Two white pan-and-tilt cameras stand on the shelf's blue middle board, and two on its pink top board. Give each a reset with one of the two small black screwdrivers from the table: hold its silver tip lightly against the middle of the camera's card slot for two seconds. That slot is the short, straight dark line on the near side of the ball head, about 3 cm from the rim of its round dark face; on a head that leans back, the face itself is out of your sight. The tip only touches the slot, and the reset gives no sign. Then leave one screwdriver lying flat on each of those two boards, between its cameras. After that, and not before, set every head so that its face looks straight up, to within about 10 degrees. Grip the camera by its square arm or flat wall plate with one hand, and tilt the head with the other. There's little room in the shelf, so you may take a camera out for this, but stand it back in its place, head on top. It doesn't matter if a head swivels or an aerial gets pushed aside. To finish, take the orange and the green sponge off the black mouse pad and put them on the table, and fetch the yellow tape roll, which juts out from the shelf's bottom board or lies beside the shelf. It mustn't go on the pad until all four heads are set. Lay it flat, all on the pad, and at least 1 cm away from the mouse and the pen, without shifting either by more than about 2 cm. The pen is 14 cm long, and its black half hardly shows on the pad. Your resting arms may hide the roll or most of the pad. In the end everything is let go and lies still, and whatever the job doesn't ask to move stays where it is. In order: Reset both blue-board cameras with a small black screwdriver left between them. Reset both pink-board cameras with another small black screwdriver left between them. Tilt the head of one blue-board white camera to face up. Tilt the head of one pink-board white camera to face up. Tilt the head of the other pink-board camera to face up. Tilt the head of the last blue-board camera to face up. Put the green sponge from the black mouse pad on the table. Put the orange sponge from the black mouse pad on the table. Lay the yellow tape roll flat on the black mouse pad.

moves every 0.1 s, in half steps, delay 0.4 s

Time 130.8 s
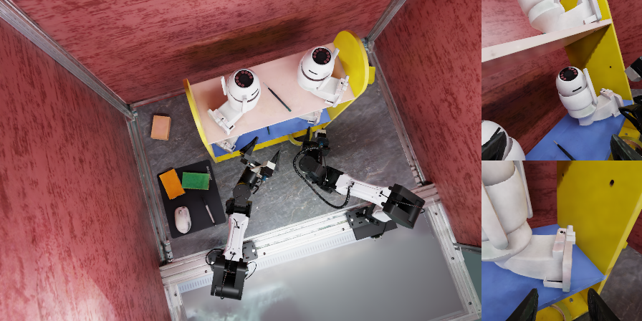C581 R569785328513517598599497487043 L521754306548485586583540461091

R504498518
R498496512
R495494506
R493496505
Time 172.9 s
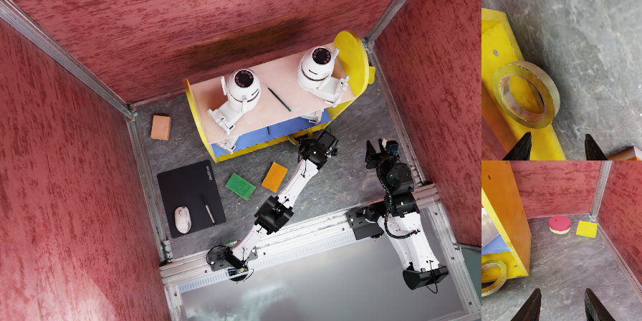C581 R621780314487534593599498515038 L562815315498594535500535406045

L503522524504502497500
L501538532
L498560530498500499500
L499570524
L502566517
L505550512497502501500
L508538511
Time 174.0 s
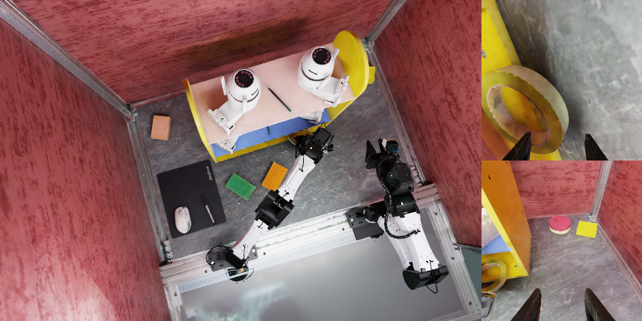C581 R621780314487534593599498515038 L561824321498593536501536407045

L503518499
L503518499
L503516499496502500460
L501514498496502500460
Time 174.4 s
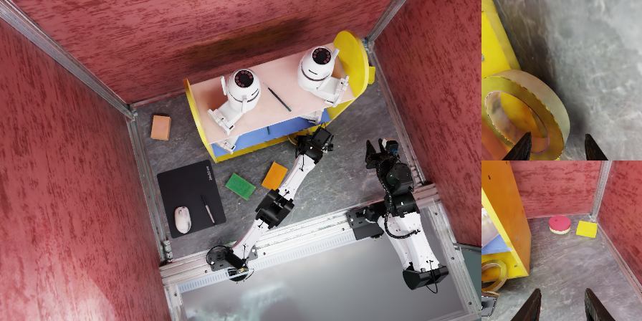C581 R621780314487534593599498515038 L561825322498593536501536407045

L501508498497500501477
L499506497497500501484
L499504497498500499484
L499504497498500499484
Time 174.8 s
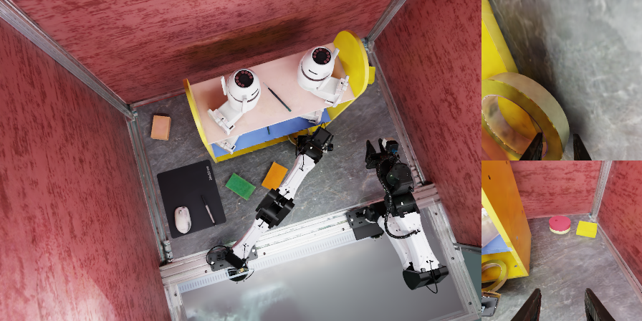C581 R621780314487534593599498515038 L562826322498593536500536407021

L499506497
L499504497
L499504497
L499504497
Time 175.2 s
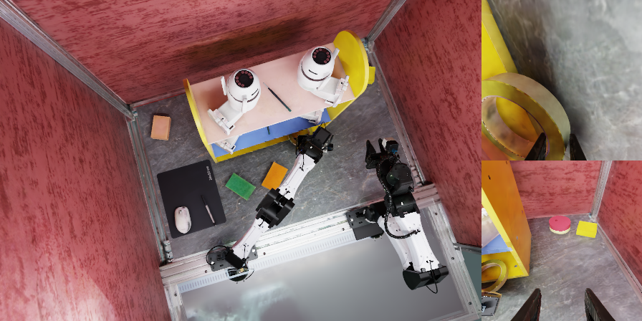C581 R621780314487534593599498515038 L562827322498593536500536407018

L499504497
L499504497
L499504497
L499504497
L499504497
L499504497
L499504497
L499504497
L499504497
L501488489
L504472480500496500490
L503462463
L502454449
L499444438
L505434439501494498490
L500424439505494498490
L493418440508492497490
L484412444511490497490
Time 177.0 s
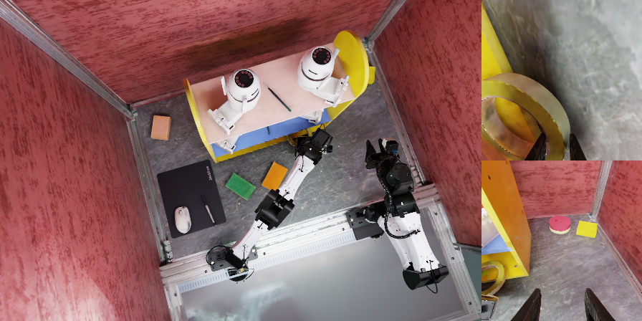C581 R621780314487534593599498515038 L561827319498594535501535406018

L480410451514488494490
L475416457514488494490
L470422462516488495490
L463432467516486495490
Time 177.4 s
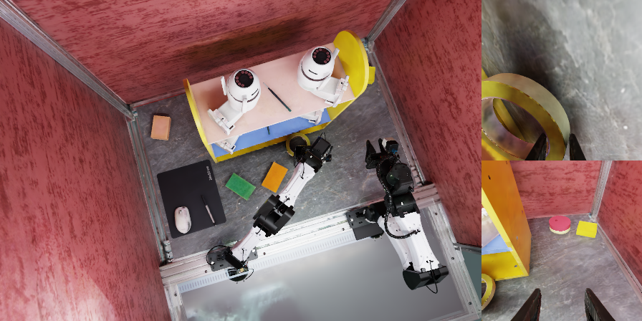C581 R621780314487534593599498515038 L558825308496595529502530404017

L455440470515484497490
L446444474515484497490
L444446477515484497490
L435448482517482498490
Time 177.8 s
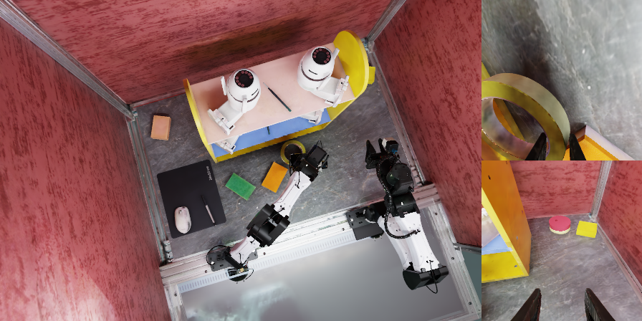C581 R621780314487534593599498515038 L552821298495596528507529404017

L434450483517480498490
L437452483516480499490
L437454483514482499490
L427456480513480500490
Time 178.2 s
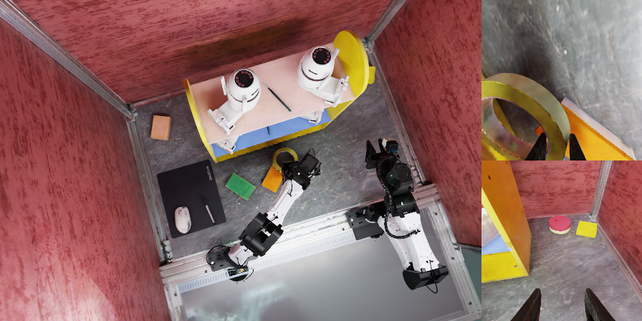C581 R621780314487534593599498515038 L544819290494596527512528405017

L416460476513478500490
L408462472512476502490
L405462470511476501490
L400464470511476501490
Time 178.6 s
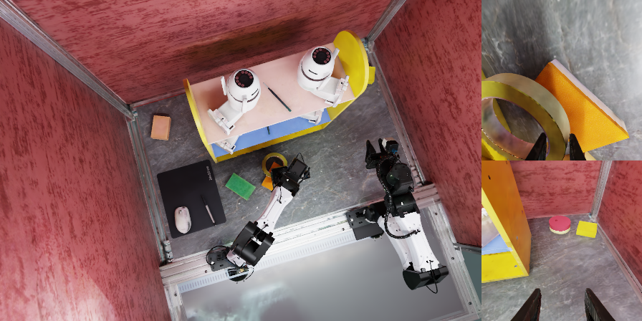C581 R621780314487534593599498515038 L533818285492596527520528406017

L394466469511474501490
L384470466508474502490
L376472464506474501490
L366474463506474501490
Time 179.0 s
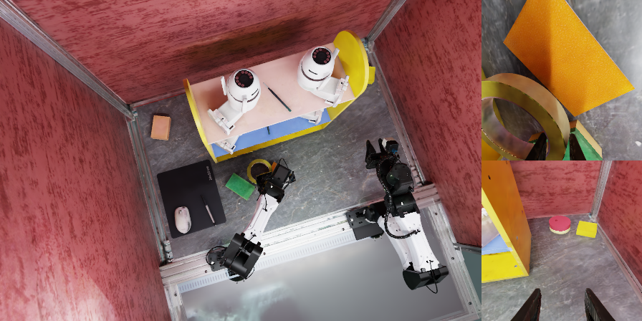C581 R621780314487534593599498515038 L518817278489596525531527409017

L359476462505472503490
L351476469505468503490
L348478476504464505490
L353482488504464505490
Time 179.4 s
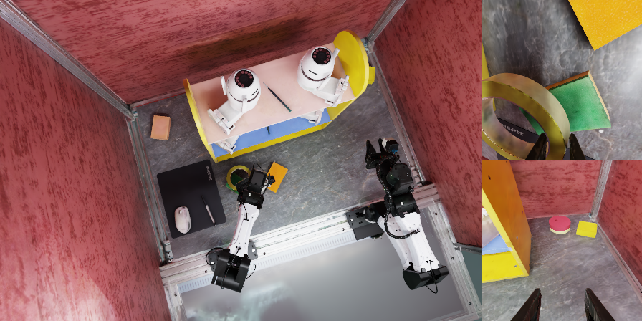C581 R621780314487534593599498515038 L498816271486596523547527416017

L361484497503466506490
L373486517504470505490
L378482535508472506490
L384482548513476509490
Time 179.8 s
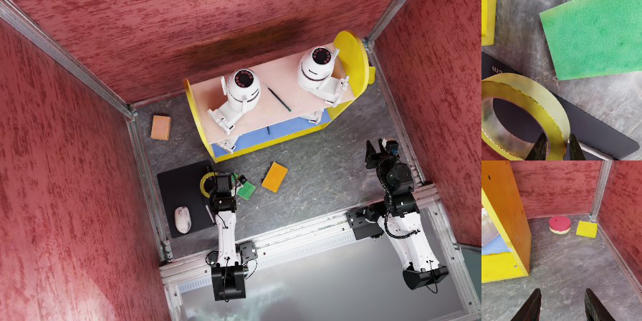C581 R621780314487534593599498515038 L472816265481596519567527431017

L390488550514478512490
L423506539511486510490
L447520531508494511490
L474522523506500510490
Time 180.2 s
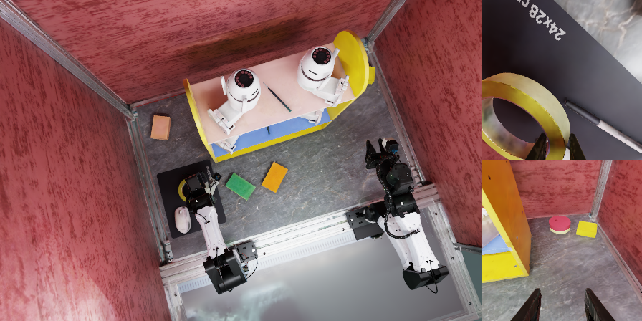C581 R621780314487534593599498515038 L452819264479597512581524446017

L485526515504500509490
L493526505502500505490
L495522502498500504490
L493506505
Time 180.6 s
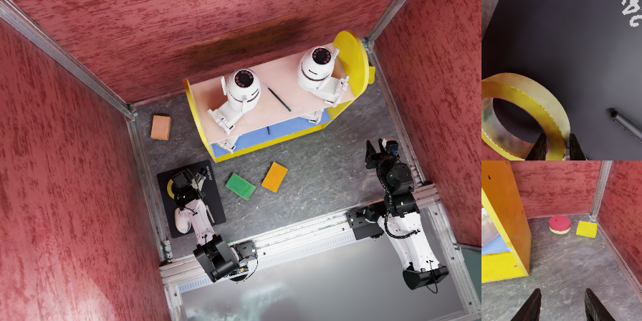C581 R621780314487534593599498515038 L442824267477597512585526454017

L493506505
L493504505
L493504505
L493504505
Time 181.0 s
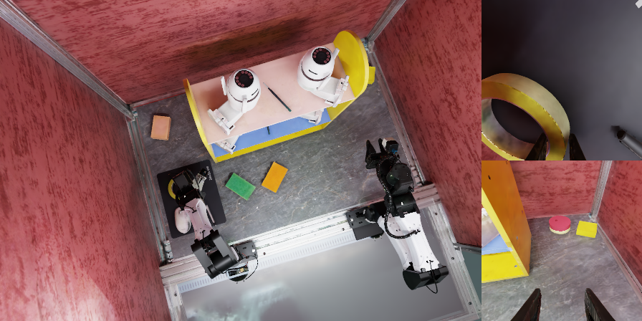C581 R621780314487534593599498515038 L442829267478597512585525454017

L493504505
L493504505
L493504505
L493504505
L493504505
L493504505
L493504505
L493504505
L493504505500500504522
L493504505500500504522
L493504505500500504519
L495496502
L495496502
L496496503
L510484485494500499500
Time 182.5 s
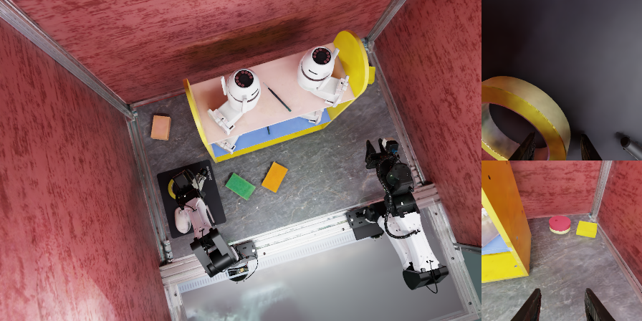C581 R621780314487534593599498515038 L441830267477597512585525454037

L524470467487498495500
L531440462487498495500
L538410459488498496500
L536384474497498501500
L537378481503498504500
L536394478
L536412474498498499500
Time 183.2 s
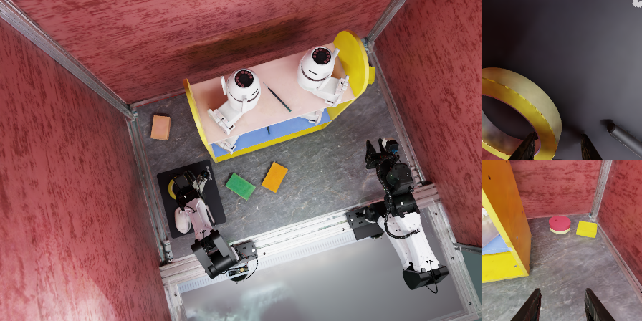C581 R621780314487534593599498515038 L443827264479597508585522453038

L531428476
L528436476498496499500
L524440485502496501500
L519444490504498502500
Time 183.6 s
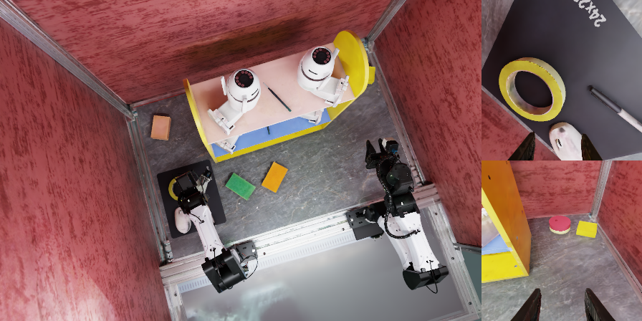C581 R621780314487534593599498515038 L447812263476596511584526453038

L514454491
L509464491
L507472490
L506472492
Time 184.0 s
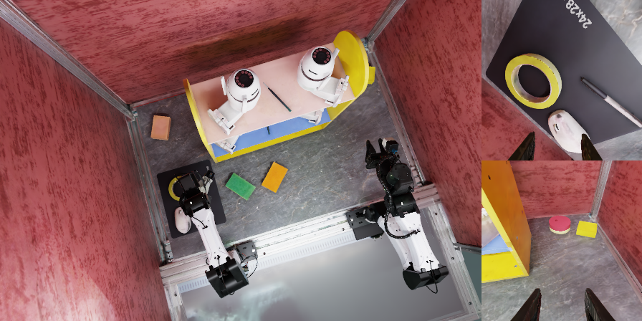C581 R621780314487534593599498515038 L450805262477597511584526453038

L505472494
L505476496
L504486497
L502496496
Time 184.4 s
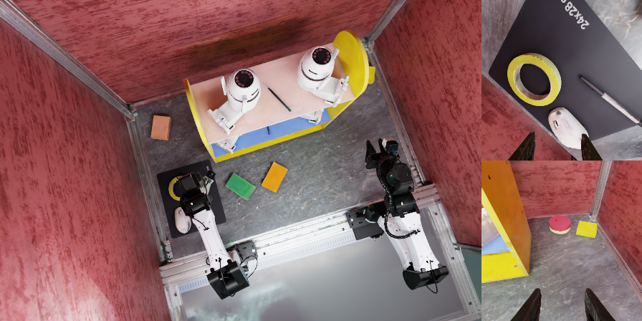C581 R621780314487534593599498515038 L451803262477597511584526453038

hold
hold
hold
hold
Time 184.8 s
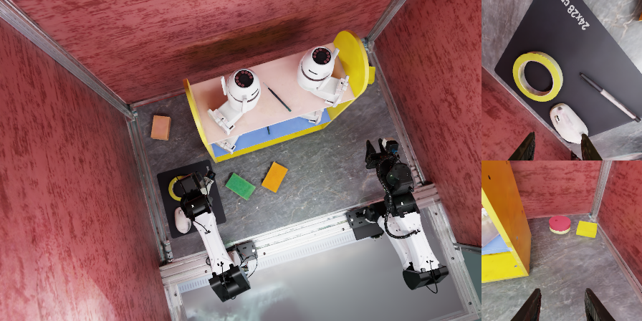C581 R621780314487534593599498515038 L451800261476596512584527454038

hold
hold
hold
hold
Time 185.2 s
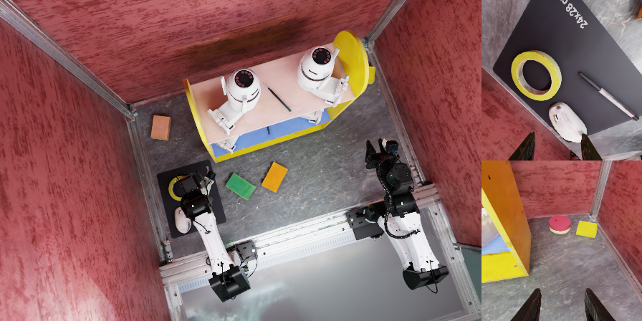C581 R621780314487534593599498515038 L452800261476596512585527454038

hold
hold
hold
hold
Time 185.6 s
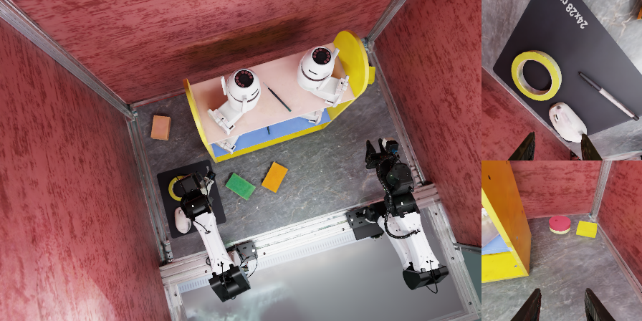C581 R621780314487534593599498515038 L452800261476596512585527454038

hold
hold
hold
hold
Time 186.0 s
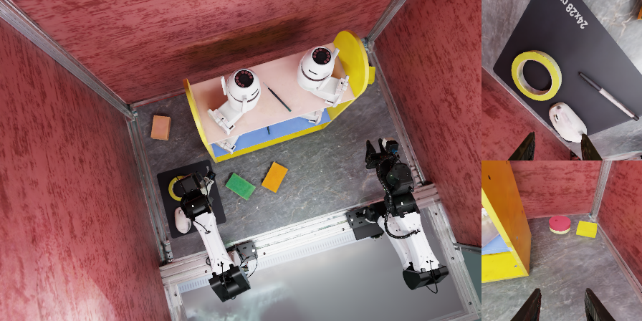C581 R621780314487534593599498515038 L452800261476596512585527454038

done
